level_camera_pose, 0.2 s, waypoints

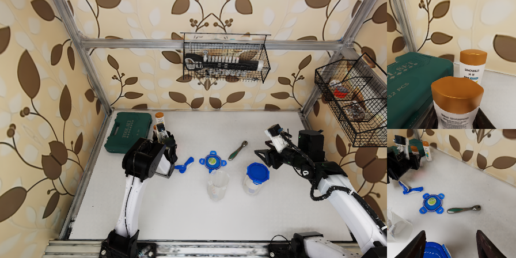R 264 655 452, -54 51 67, 77 0 63, 61. L -173 815 659, -41 10 91, 91 1 41, 41. Camera 885, 0 77 64, 100 0 0
R566664363446551567577500563061 L457704415459510591591501541041

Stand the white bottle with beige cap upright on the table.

R566664363446551567577499563060 L457704415459511591591501541039
